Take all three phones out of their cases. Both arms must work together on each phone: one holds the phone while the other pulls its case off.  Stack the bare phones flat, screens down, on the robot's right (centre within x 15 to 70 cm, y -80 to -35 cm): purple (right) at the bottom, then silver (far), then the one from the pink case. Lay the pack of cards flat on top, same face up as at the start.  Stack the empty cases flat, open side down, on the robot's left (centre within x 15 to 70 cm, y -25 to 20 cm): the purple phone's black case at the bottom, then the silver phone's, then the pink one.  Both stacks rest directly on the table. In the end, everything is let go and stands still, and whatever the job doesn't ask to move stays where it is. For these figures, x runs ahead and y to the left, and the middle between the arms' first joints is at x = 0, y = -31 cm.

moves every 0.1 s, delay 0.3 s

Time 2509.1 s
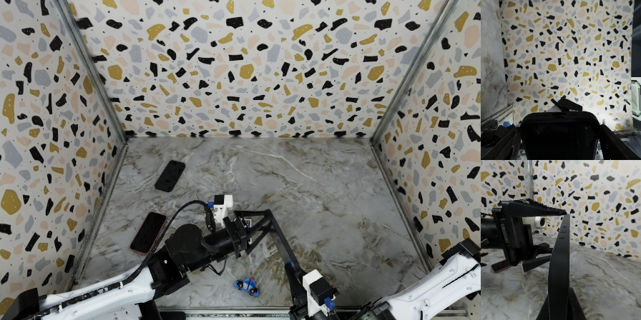C549 R527644301455497589589493545011 L517640325590493542495400495074

L488504494499496497490
R501498501 L490502495500498497490
R502497502 L493500496500499497490
R503496502 L495499497
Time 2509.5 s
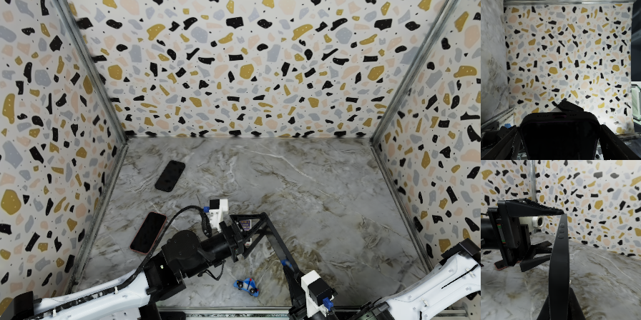C549 R526646300453499588588493547011 L515642324589494546495400496074

R503497502 L495499498
R503497502 L496499498
R503497502 L496500498
R503497502 L496500498
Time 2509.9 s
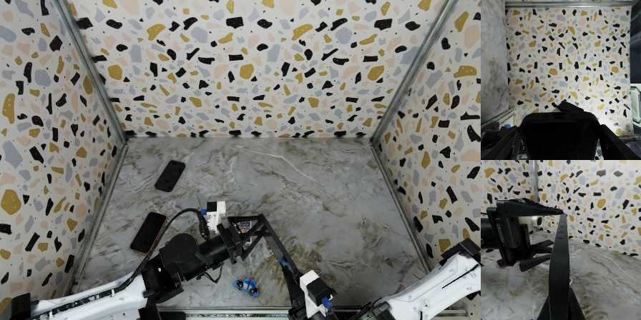C549 R525646300452500588587493548011 L514642323588493547494400496074

R503498502 L497499498
R504497503 L499499499
R504497503
R504497503 L500498500
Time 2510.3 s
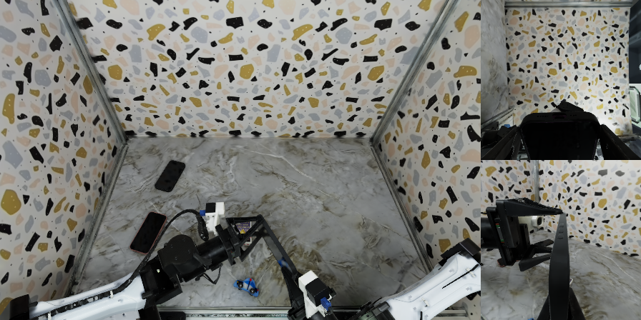C549 R525646300451501587587492549010 L513642323588493547494400496074

R504497503 L500498500
R504497502 L500498500
R503497502 L500498500
R503497502
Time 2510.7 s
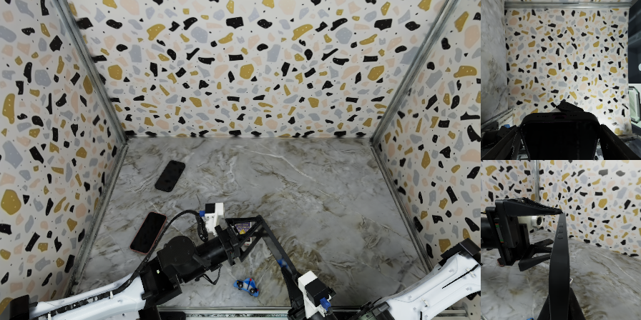C549 R525646300451501587587492549010 L513643323588492548493400496074

R503497502
R503497502
R503498502
R503498502501502502515
R503498502501501502515
R502498501501501502512
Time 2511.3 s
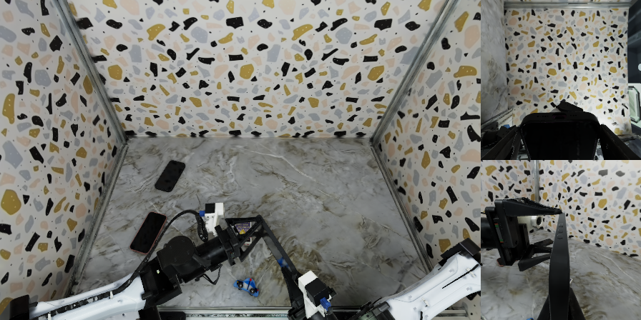C549 R525646300451501587587491549010 L513643322588492548493400496074

R501498501499501505500
R500498501498501506500
R500498500498501506500
R500498500498500505500
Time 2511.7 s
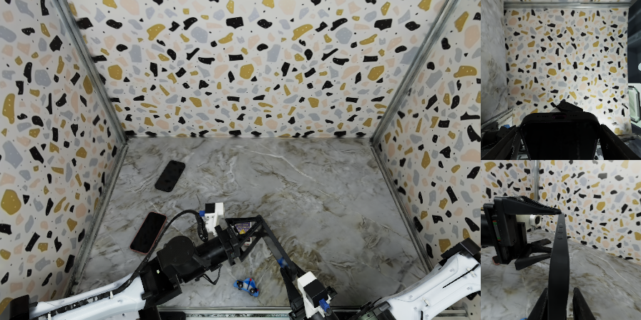C549 R525646300452500588587486548023 L513642322588492547493400496074

R501499500499500503500
hold
hold
hold
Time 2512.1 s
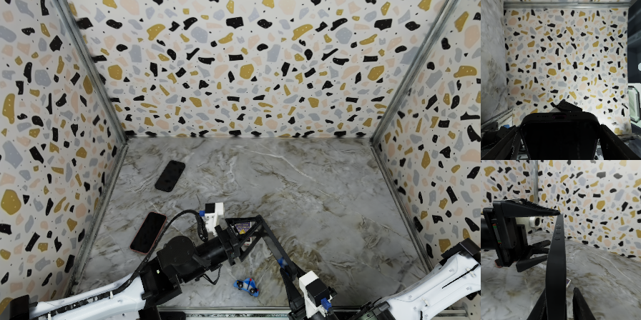C549 R525646300452500588587491548023 L513642322588492547493400496074

hold
hold
hold
hold
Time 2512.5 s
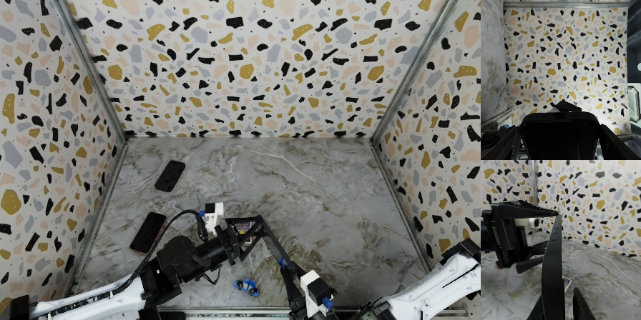C549 R526645300452499588588492548023 L513642322588492547493400496074

hold
L502503501
L504507502
L505510501
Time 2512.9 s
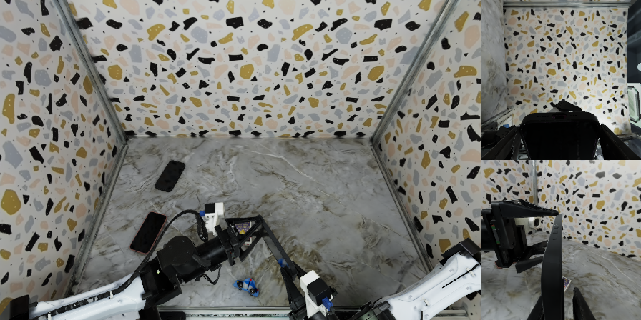C549 R526646300452499588587492548023 L513642322588492547493400496074

L505514499
L505514496
L505512495
L504511496
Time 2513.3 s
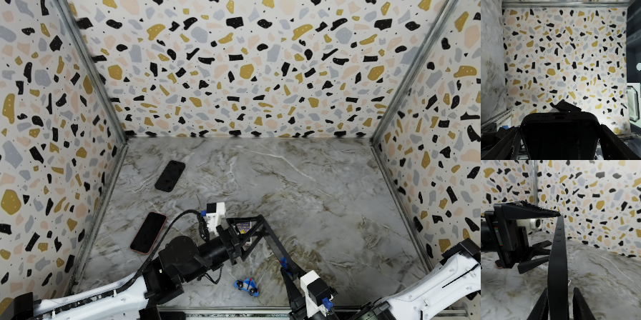C549 R526646300452499588588492548023 L514643323588491547492400496074

L502510498
L501509499501497501490
L501510499501497501490
L502510499501497501490
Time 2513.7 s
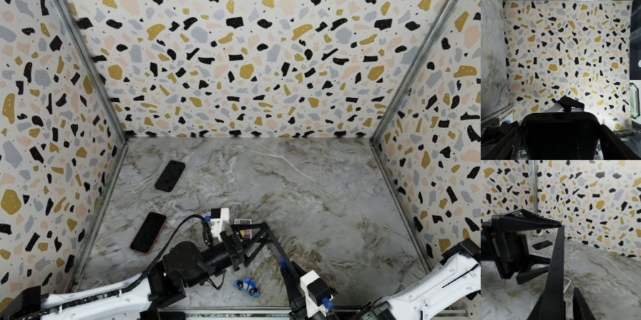C549 R526646300452499588588492548023 L516646320589491545492400496074

L502511499500497501490
L500509501501497501490
L499506502501497501490
L498505503501497501490
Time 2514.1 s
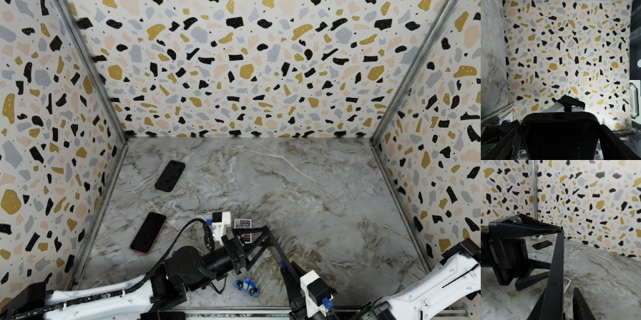C549 R526646300452499588588492548023 L517648318589491545491400496074

L499505503501498502490
L499506502501498502490
L500506502501498503490
L500506502500498502490
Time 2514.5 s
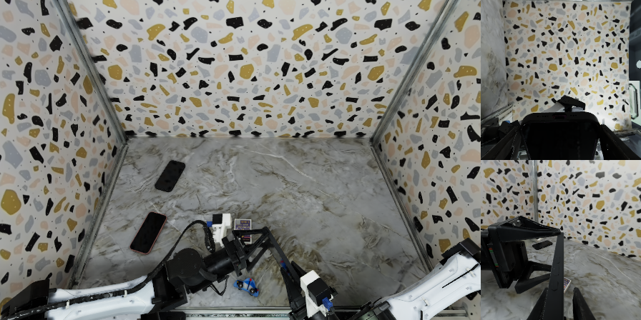C549 R526646300452499588588492548023 L517648318588490546491401496074

L500505502
L500504501
hold
hold
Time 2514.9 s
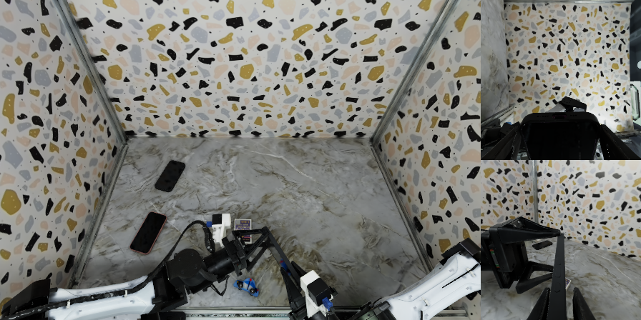C549 R526646300452499588588492548023 L517649318588491547492400496074

hold
hold
R500500500500500500477
R500500500500500500477
R500500500500500501491
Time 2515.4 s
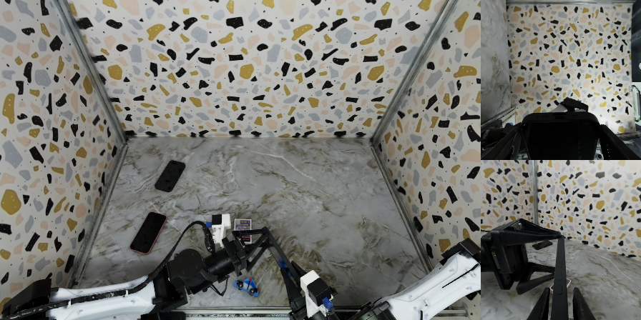C549 R526646300452499588588492548023 L517650319588491547492400496074

R500499500499501501492
R500499501500501501492
R500499500500501501492
hold
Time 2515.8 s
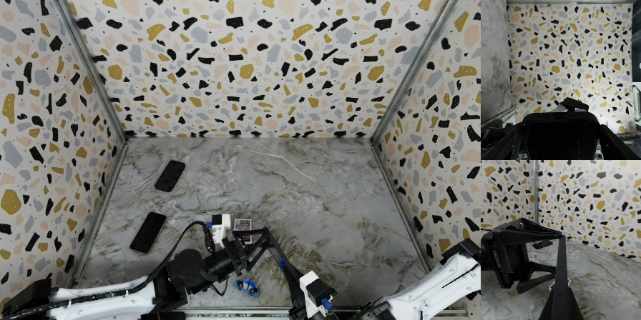C549 R525646300452499588587491548009 L517650319588492547493400496074

hold
hold
R500498501
R500498500 L500498500
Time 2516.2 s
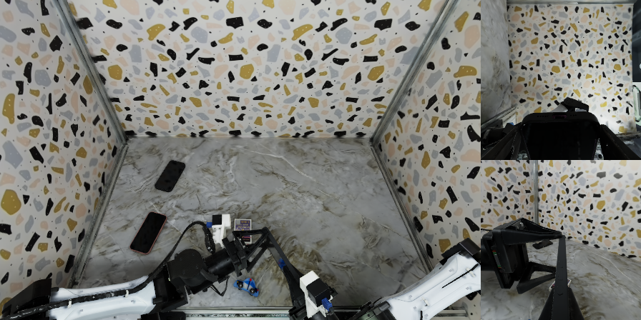C549 R526646300452499588587491548009 L517650319588492547493400496074

R500497500 L500498500
R500497500 L500497500
R500497500 L500497500
R500497500 L500498500
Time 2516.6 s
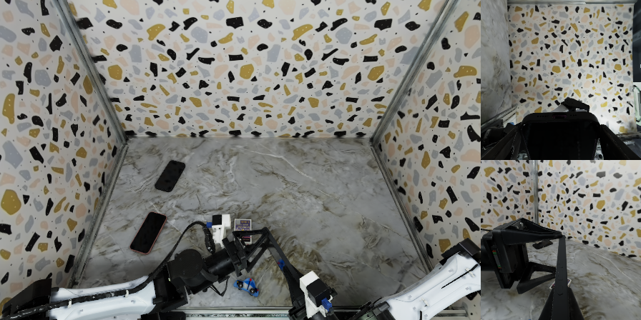C549 R525646300452499588587491548009 L517650319588492547493400496074

R500497500 L500498500
R500498500 L500498500
R500498500 L500498500
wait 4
L504497503501502501490
L508495505502503501490
L509495505502504501490
L509495505501504501490
R498501499 L509497505501503501490
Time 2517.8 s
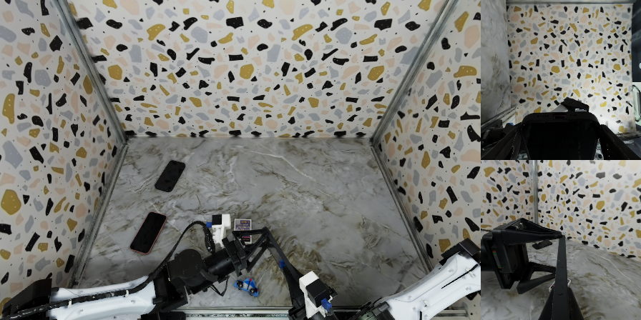C549 R526646300452499588588491547009 L517650319588491547493400495074

R497502498498497500492 L508498505
R496502498497496500492 L508498505
R495502497497496500492 L509498505
R495503497497496501492 L509498505
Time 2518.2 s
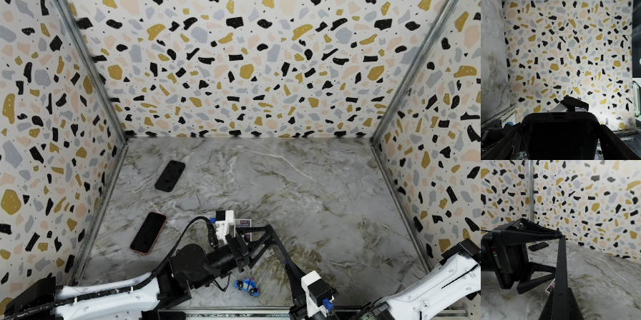C549 R527645301455497589589490544009 L519649320589490544492400494074

R494503496497496501492 L509499505500502501490
R493504495497495501492 L509499505
R492503494497495501492 L509498505500503501490
R492503493497495501492 L509498504500503501490
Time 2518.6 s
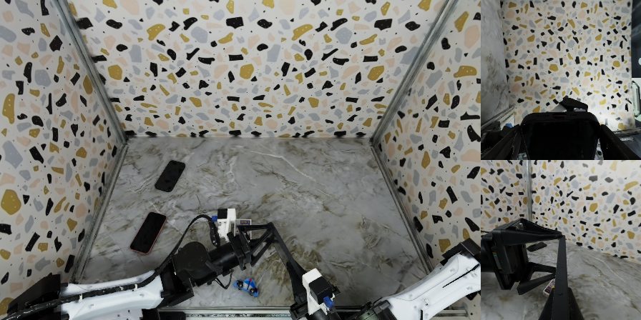C549 R528645302456497590590490543009 L520648321589490544492401494074

R491504492497494501492 L508498503
R491504492497494501492 L508499503
R491504491497494501492 L507499502
R491504491497494501492 L507499502
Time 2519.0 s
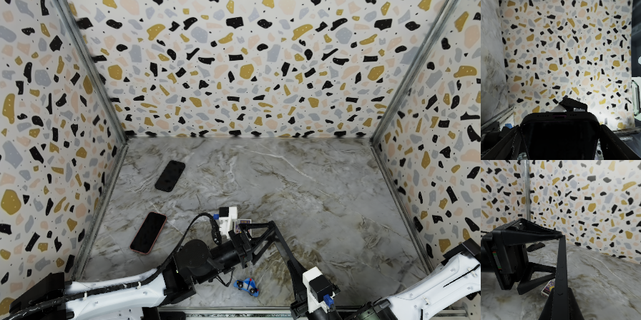C549 R528645303457497590590489542009 L521648322590489543491401493074

R490504491497494501492 L507499502
R490504491497494501492 L507499502
R490504491497494502492 L507499502
R490504491497494502492 L507499502
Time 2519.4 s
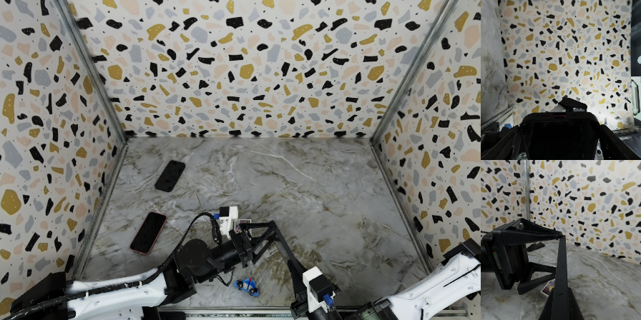C549 R528644303457497590590489542009 L521648322590489543491401493074

R490504491497494501492 L507499502
R490504491497494502492 L507499502
R491505491496494502492 L507500502
R491505491496494502492 L507500502
R490505491496494502492 L507500502
R490505491496494502492 L507500503
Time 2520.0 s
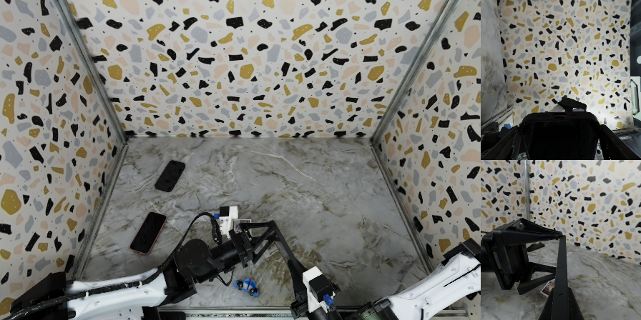C549 R528644303457497590590488542009 L521648322590489543491401493074

R490505491496494502492 L508498503
R491504491496494502492 L509498504499502502490
R491504491496494502492 L509498504499502502490
R490504491496494502492 L510498505499503502490
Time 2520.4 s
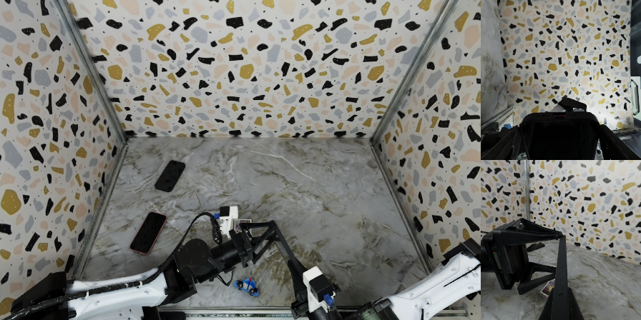C549 R528644303457497590590489542009 L521648322590489543491401493074

R490505490496494502492 L510499505499503502490
R490505490496493502492 L510499505499503501490
R489505489496493502492 L510499504
R488505489496493502492 L511498505
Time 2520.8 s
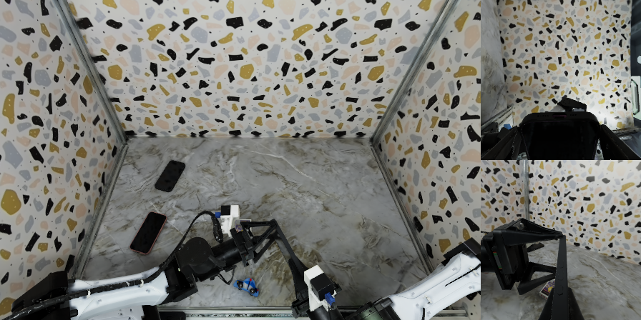C549 R529644303458497591590489541009 L522648323590489542491401493074

R488505488496493503492 L511498505
R488505488496493503492 L510498504
R487505487496492503492 L509499504
R487506487496492503492 L509499504
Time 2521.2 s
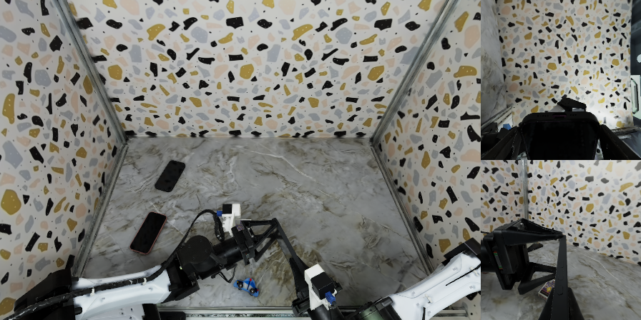C549 R529644304459497591591489541009 L522648324590488541490401493074

R487506487496492503492 L509499503
R487507487496492503492 L508500503
R487508487495492503492 L508501503499502503490
R487509487495492504492 L508502504499502503490
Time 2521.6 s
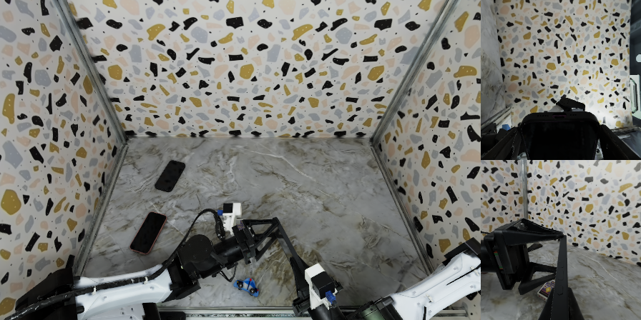C549 R529643304459497591591488541009 L523647324590488541490401493074

R487510487495492504492 L508503503499502503490
R487510487495492504492 L508503503499502503490
R487510487495492504492 L508503503499502503490
R487510487495492504492 L508503503499502503490
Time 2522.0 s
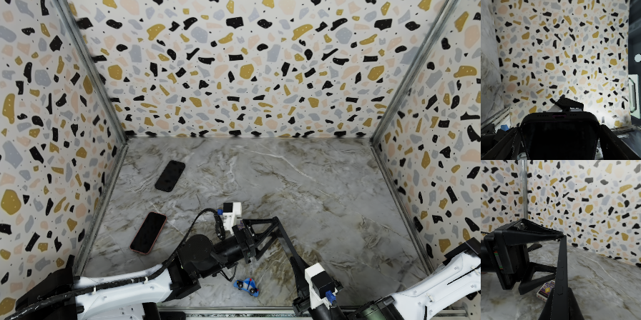C549 R529643304459497591590487541009 L523646324590487541489401493074

R487510487495492504492 L508503503499502503490
R487510487495492504492 L508503503499501503490
R487510487495492504492 L509501504499502503490
R487510487495492504492 L510500505499502503490
R487510487495492504492 L511499505499502503490
R486510487495492504492 L512499505499502503490
R486510486495492504492 L512499506499502503490
R486510486495492504492 L513499506499502502490
R485510485495491504492 L513499507499502502490
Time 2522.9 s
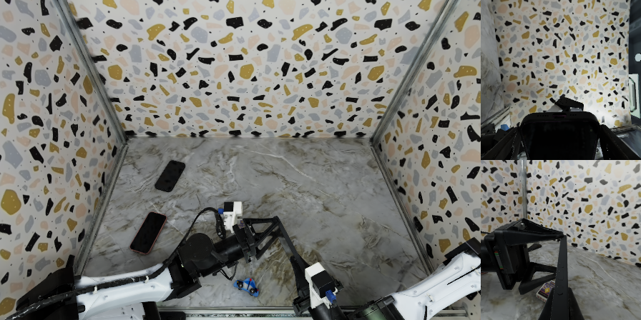C549 R530643304459497591591487540009 L523646324591487540489401493074

R485510484495491504492 L513498507
R485510484495491504492 L511496506
R484510484495491503492 L510495505
R484510483495491503492 L509495505
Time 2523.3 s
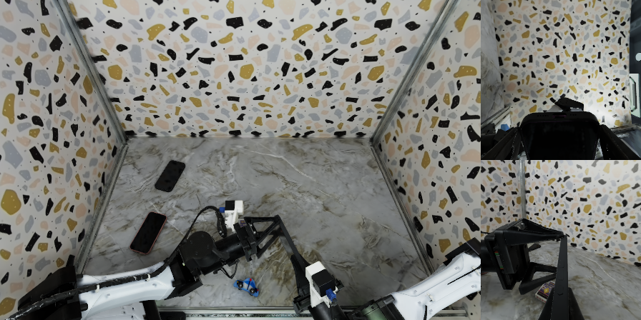C549 R530643305460497592591488539009 L524646325591487540489401493074

R484510483495491503492 L510496505
R483509483495491503492 L510497505
R483508482496491503492 L510497505
R482508482496491503492 L509497505
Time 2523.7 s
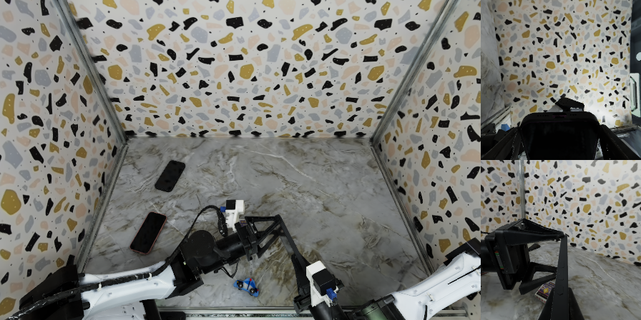C549 R530643305460497592591488539009 L524647325591488539490401493074

R483508482496491503492 L509497505
R483508482496491503492 L509497504
R482508482496491503492 L509497504
R482508482496491503492 L509497505
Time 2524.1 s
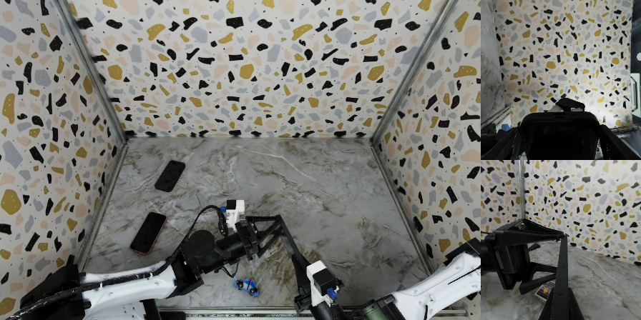C549 R531643305460497592591488539009 L525647325591488539490401493074

R483508482496491503492 L509497505
R483508482496491503492 L509497505
R483509482496491503492 L509497504
R483509482495491503492 L510497505
R483509482495491503492 L511497506
R483509482495491503492 L512497507499502501490
R483509482495491503492 L513496507
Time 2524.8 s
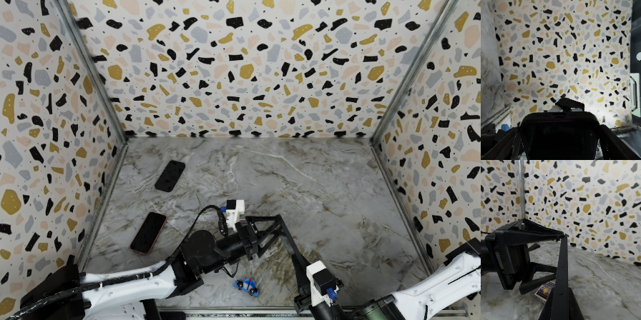C549 R531643305460497592591488539009 L525646325591488539490401493074

R482508482495490503492 L514494507
R481508481495490503492 L514494506
R481508480495490503492 L513495506
R480508480495490503492 L512494505
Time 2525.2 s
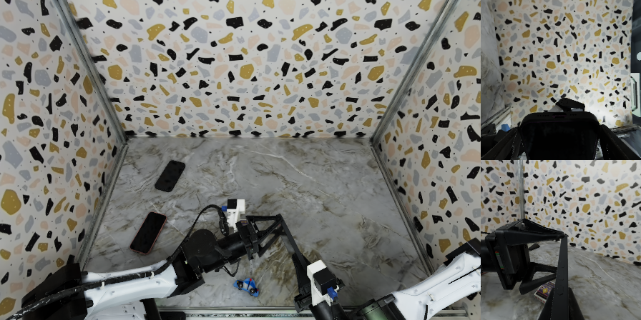C549 R531643306461497592591488539009 L525647326591488539490401493074

R480508480495490503492 L512493505
R480508480495489503492 L512493505
R480509479495489503492 L511494505
R480509479495489503492 L511494505
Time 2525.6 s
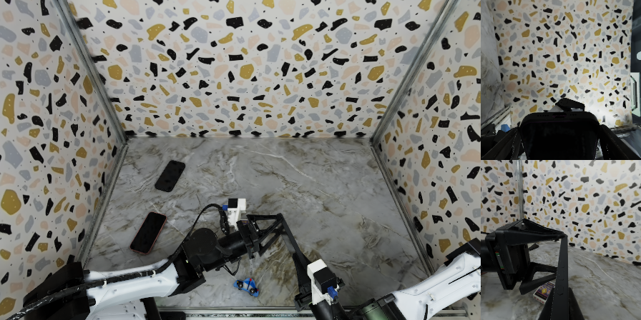C549 R531643306461497592592488538009 L525647326591488538490401493074

R480509479495489503492 L511495505
R480509479495489504492 L512496505
R480510479495489504492 L512496505
R480510479495489504492 L511497505
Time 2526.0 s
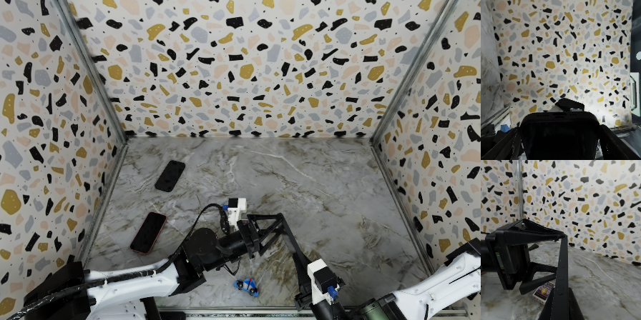C549 R531643306461497592592488538009 L526646326591487538489401493074

R480511479495489504492 L511497505
R480512479495489504492 L511498505
R480512479495489505492 L512499505499502503490
R480513479495489505492 L512500505499502503490
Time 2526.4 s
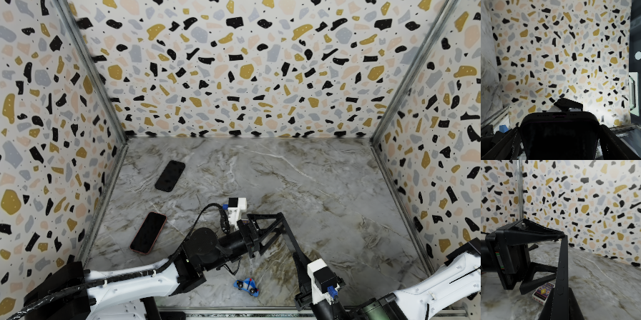C549 R531642306461497592592487538009 L526646326591487538489401493074

R480513479495489505492 L512500505499502503490
R481513479495489505492 L512500505498501503490
R481513479495489505492 L511500505498501503490
R481514479495489505492 L512500505498501503490
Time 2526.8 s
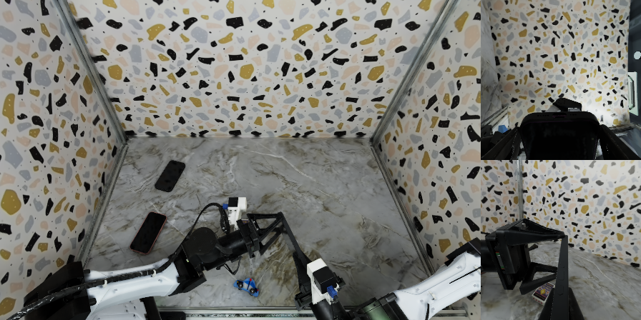C549 R531642306461497592592486538009 L526645326591486538488401492074

R481514479495489505492 L512501505499501503490
R481514479495489505492 L512501505499501503490
R481514479495489505492 L513500506499502503490
R481514479495489505492 L514498506499502502490
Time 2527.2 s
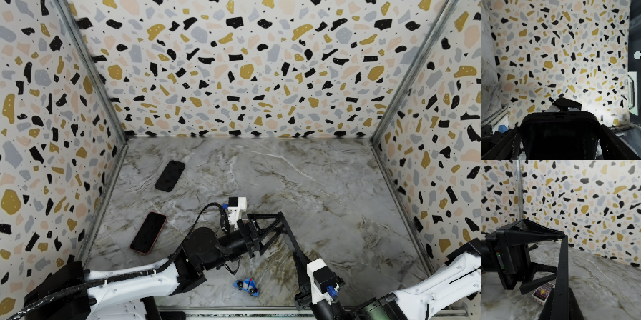C549 R531642306462497592592486538009 L526645326591486538488401493074

R481514479495489505492 L515497507499502502490
R481514479495489505492 L515495506
R480514479495489505492 L515494506
R480514478495489505492 L516494507499503501490
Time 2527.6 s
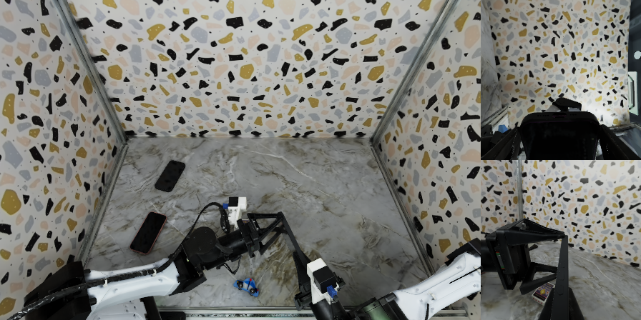C549 R531642306462497592592486537009 L526645326592486538488401493074

R479514478495488505492 L515494506
R479515477495488505492 L515494505
R479515476495488505492 L514494504
R478515476495488505492 L513495504
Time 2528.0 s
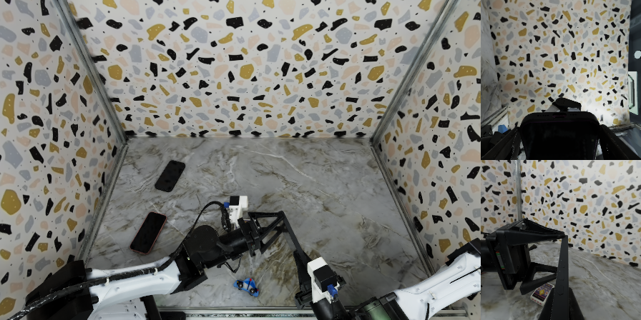C549 R532641307463497593592487537009 L526645327592486537488401493074

R478515476495488505492 L513495504
R478515476495488505492 L513495504
R478515476495488505492 L513495504
R478515476495488505492 L513495504
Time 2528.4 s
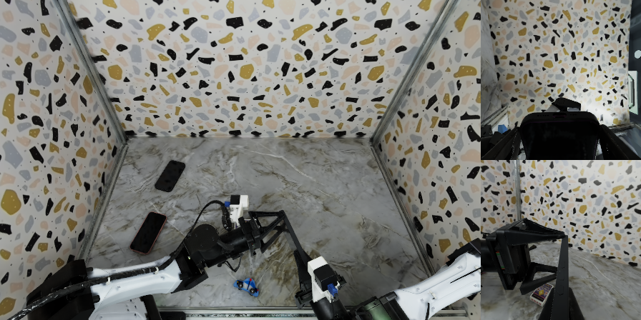C549 R532641307463497593592487536009 L527645327592486537488401493074

R478515476495488505492 L513495504
R478515476495488505492 L513495504
R478515476495488505492 L513495504
R478515476495488505492 L513495504
R478515476495488505492 L513495504
R478515476495488505492 L511497503499501501490
R478515476495488505492 L509499502
R478515476495488505492 L508500501499500502490
R478515476495488505492 L507503501
R478515476495488505492 L505504500499499503490
R478515476495488505492 L504505498498499503490
R479515476495488504492 L502506497498499503490
R479515477495488504492 L501506496499499503490
R479515477495488504492 L500506496
R480514478496489503492 L500506496499499502490
R481514479496489503492 L499506496
